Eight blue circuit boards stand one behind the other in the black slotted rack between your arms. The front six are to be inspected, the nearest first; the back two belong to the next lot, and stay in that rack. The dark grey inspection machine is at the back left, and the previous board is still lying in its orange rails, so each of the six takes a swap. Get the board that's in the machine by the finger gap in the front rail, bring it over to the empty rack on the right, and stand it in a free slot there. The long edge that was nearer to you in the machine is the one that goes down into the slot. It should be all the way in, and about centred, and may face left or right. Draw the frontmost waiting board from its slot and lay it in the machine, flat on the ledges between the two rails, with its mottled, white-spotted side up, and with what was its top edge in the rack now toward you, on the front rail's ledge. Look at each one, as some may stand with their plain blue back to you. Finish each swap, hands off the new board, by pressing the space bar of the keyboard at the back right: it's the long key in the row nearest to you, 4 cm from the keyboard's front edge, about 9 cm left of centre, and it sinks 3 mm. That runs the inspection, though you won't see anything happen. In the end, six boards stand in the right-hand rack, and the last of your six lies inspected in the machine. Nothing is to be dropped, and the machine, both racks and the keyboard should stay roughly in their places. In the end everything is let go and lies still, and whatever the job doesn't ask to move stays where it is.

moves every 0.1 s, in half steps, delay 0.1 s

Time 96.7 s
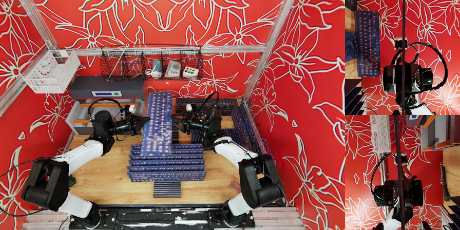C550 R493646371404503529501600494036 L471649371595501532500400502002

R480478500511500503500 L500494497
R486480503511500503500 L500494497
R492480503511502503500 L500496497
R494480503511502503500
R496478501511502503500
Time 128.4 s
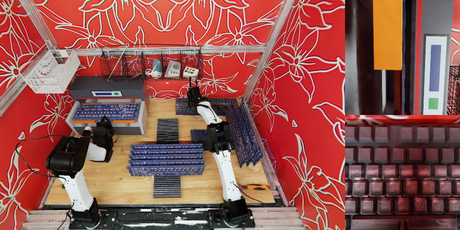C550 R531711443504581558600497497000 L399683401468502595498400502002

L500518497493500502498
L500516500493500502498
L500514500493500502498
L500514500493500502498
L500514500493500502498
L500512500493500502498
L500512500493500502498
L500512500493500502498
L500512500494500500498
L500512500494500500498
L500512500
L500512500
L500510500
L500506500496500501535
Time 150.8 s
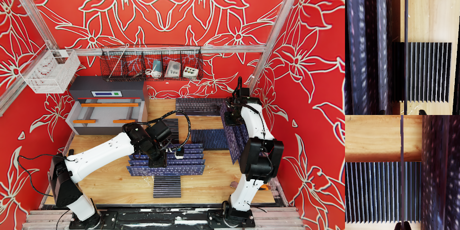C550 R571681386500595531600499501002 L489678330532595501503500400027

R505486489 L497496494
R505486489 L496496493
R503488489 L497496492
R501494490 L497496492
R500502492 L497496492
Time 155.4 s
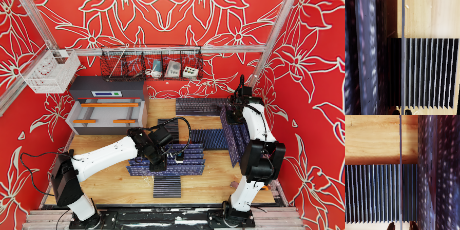C550 R572675388502593536600498500015 L488685328527596500504499400002

R456492546506508500500 L494438486493500499498
R446510551504508499500 L505434489494498492498
R442526555504506499500 L515426493496496487498
R454518548506506497500 L517438491496498487498
R460520550507508498500 L511442486493494482498
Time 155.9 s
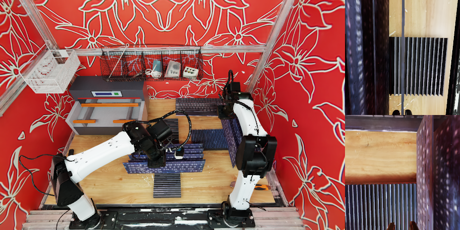C550 R560679398501592539600498500015 L489673328530595501506499400002

R464522554510508498500 L504446479490490476498
R456532563510508498500 L500438477488488469498
R463528550510506498500 L500436477494490469498
R461530552510506498500 L497434480495486465498
R461530555513506498500 L497438483494484463498
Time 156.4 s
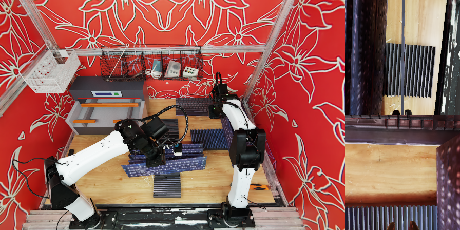C550 R553686406502591542600498500015 L488668325538592499511494401002

R457544559510508498500 L494442483492482462498
R464538546507506498500 L500446489494486466498
R464540546506506497500 L500446492495486465498
R466536550507506498500 L500446492496484463498
R459544557507506498500 L493446493495480462498
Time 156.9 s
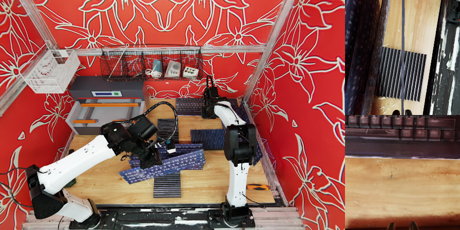C550 R545697415502589545600498499015 L484664323550586500523486404002

R467536543504506499500 L498446493498486465498
R466534545506506497500 L499440499499484463498
R464530554507506496500 L499442501499480463498
R460532567510506496500 L493444502498478462498
R460506570514504497500 L492440506499476460498
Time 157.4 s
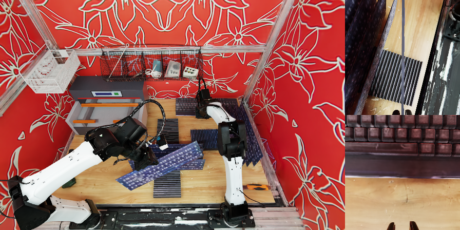C550 R538706424503588547600497499015 L480660322561579505535480408002

R463478567520504500500 L495436509501478459498
R467446571527504501500 L495438511502478460498
R474444559525504499500 L500444508504484465498
R482484541516504498500 L493440513503478462498
R489532523504504499500 L488434519503472456498
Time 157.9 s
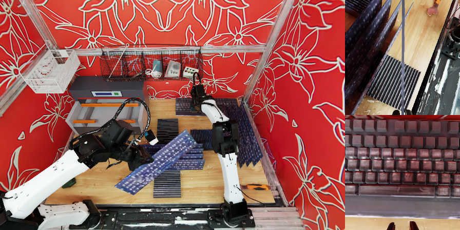C550 R533699435502581559600498499015 L477656324568572513545473415002

R493544513 L479428524505464452498
R496534507 L477420527505462449498
R496512504 L478418532506462448498
R496500504 L477420536506462448498
R496500501 L475424534507462449498
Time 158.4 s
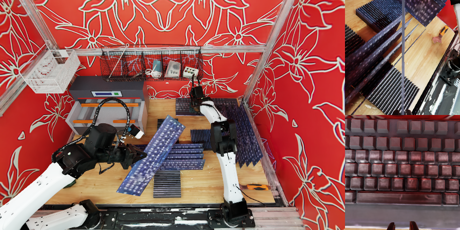C550 R532705436502581558600498499015 L470651328575558531560460430002

R496502501 L472424535509462447498
R496502501 L470422537512460447498
R496502501 L464422543512458447498
L460422545513456449498
L456422546513456449498
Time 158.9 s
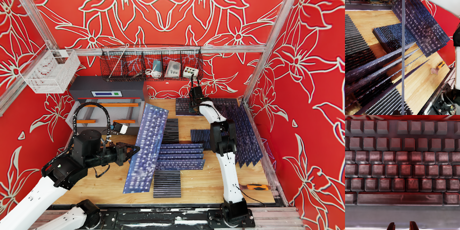C550 R532705436503581558600498498015 L462647334575542550565443450002

L453424546516456449498
L449424545516456449498
L446424545517456450498
L444424544520456450498
R503502497 L441424544522456451498
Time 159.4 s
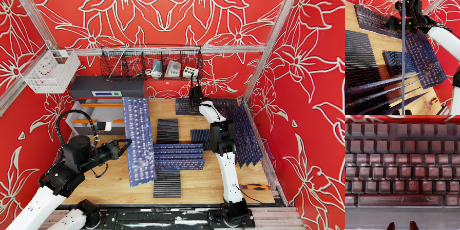C550 R532704437504581559600498497015 L452645342565527571561426472002

R500502497 L439428544523454450498
L433428547524454451498
L432430548527452451498
L429432548529452453498
L429432548530452454498
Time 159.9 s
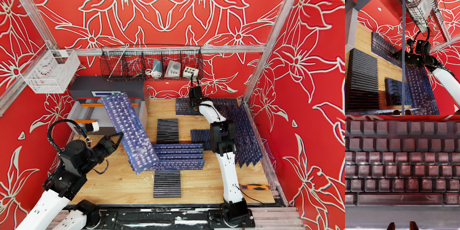C550 R532705436504581558600497497015 L442646351548517586552415488002

L425436552532450456498
L423440554534448455498
L420452554533448457498
L418458551535448458498
L415460548536448460498
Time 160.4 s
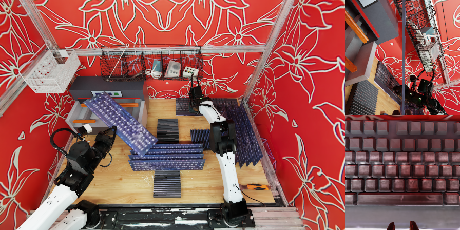C550 R532705436504581558600497497015 L430652362522510597537407501002

L416456544539448460498
L435438527539460468498
L437440528539462468498
L436446532538462467498
L441454529533468471498
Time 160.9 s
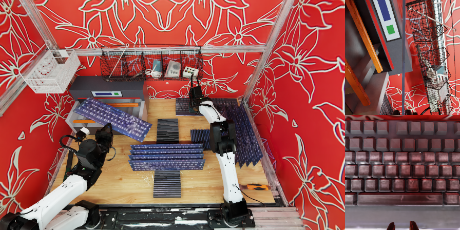C550 R532705436504581558600497497015 L420657372497504600523403504002

L444464538528470474498
L447458543529474475498
L446462559528474474498
L460444545531480480498
L463430550535484481498
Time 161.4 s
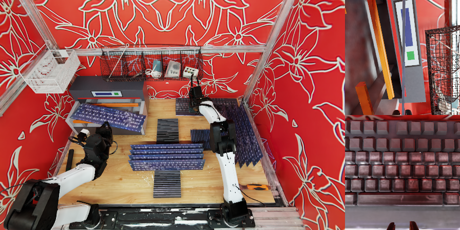C550 R532705436504581558600497497015 L411668382481509598511401511002

L460428556535484481498
L452440573532484481498
L462446557528486485498
L464452552528490488498
L467450549529490490498
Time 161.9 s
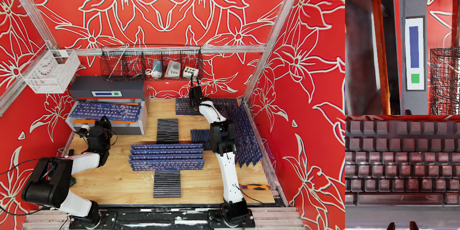C550 R532705436504581558600497497015 L405671393474509596504401510002

L464452552530490492498
L468450544530492492498
L478442529530496495498
L485442519528498497498
L490446513527498498498
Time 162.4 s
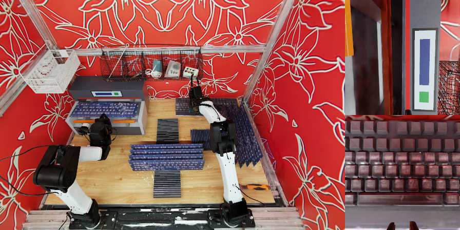C550 R532705436504581558600497497015 L400675399469509595500400509002

L492452511524498498498
L493454510523498500498
L493452510523498500498
L493452510524500498498
L493456510523500500498
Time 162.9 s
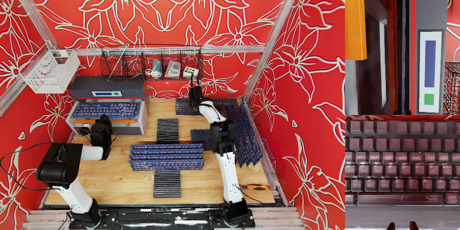C550 R532705436504581558600497497015 L400678400469509595500400510002

L493454510523500500498
L492450509523498500498
L493444507523498500498
L492442506523498500498
L493442507523500500498
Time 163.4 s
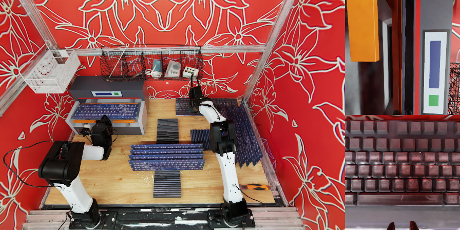C550 R532705436504581558600497497015 L400679401469509595500400510002

L493442507523500500498
L494444506523500500498
L497454506517500500498
L500468503511500500498
L500482500506500500498
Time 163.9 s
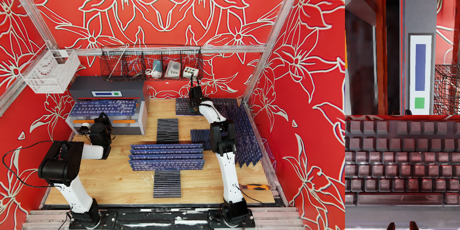C550 R532705436504581558600497497015 L399673402468501595499400501002

L500490497
L500496497
hold
hold
hold
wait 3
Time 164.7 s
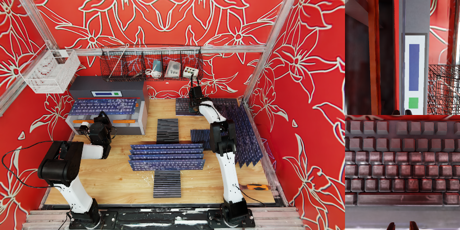C550 R532705436504581558600497497015 L399672402468500595499400499002

L500504500
L500506500
L500506500
R500508506500500500485 L501524496492502500498
R499518513500500500485 L503540494486506500498
R498526520500500500495 L501552490483506500498
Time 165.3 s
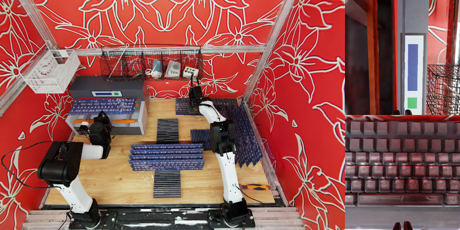C550 R532706438504581559600497497000 L399673401469501595499400501002

R499532521 L500558489483506500498
R500522514 L501544493487504499498
R502516513 L501542496490502499498
R502510513501502499500 L503544497490502499498
R502510513 L503550497490502499498
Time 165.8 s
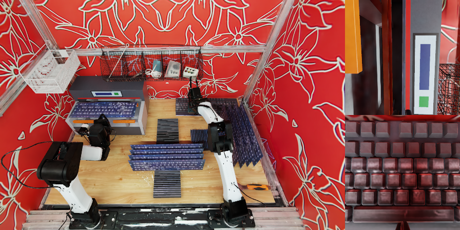C550 R531709441504580559600498497000 L398677400470505595499400505002

R503512506 L504548499490502499498
R503510503 L503544503493502499498
R504506501 L502538507
R504502499 L501538504501500499498
R506502497 L501538504504500499498
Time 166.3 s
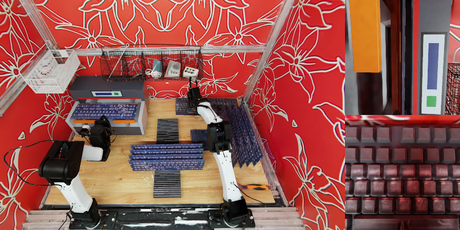C550 R531711443503580560600498497000 L398681400470507595499400507002

R506504497 L501534501507500498498
R506504497 L501526499507500498498
R506504497 L501524501
R506502497 L501522501
R504502499 L501520501
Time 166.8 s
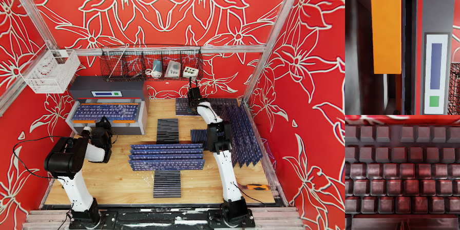C550 R531711442504580559600497497000 L398683401470503595499400503002

R504502499 L501520501
R501502499 L501520501
L501518501
L501518501
L501518501
